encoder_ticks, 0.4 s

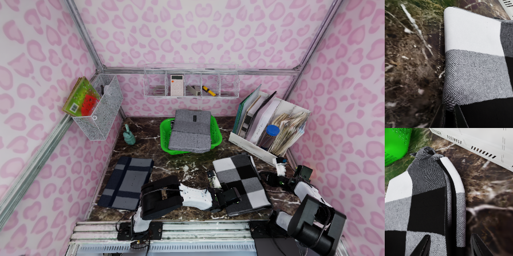R joints -36 67 23 -22 -48 -23, 243 -325 60, 65 45 -62, 15 -87 -47, 45. L joints -77 113 61 -9 -39 -85, 198 -86 29, 69 -23 -68, 14 -89 44, 9. Camera -122 60 882, 65 0 -76, -1 -100 -1
1640,2816,2309,1796,1503,1787,45,1173,3329,2748,1945,1604,1085,9

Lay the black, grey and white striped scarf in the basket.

1654,2886,2252,1933,1510,1806,46,1171,3332,2741,1963,1607,1089,1
